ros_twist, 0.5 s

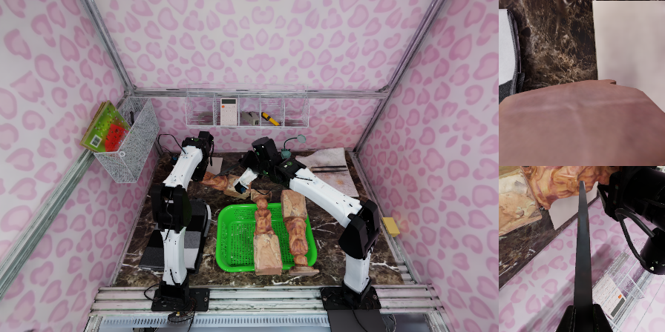R 420 78 275, 62 57 -54, 5 66 75, 15. L 467 292 142, 21 31 -93, 97 -15 17, 53. Camera -119 52 889, 65 0 -76, -1 -100 -1

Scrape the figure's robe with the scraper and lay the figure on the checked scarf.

right_twist: {linear: {x: 0.045, y: 0.079, z: -0.028}, angular: {x: 0.02, y: -0.03, z: 0.05}}
right_gripper: {position: 0.000}
left_twist: {linear: {x: 0.000, y: 0.000, z: 0.000}, angular: {x: 0.00, y: 0.00, z: 0.00}}
left_gripper: {position: 0.014}
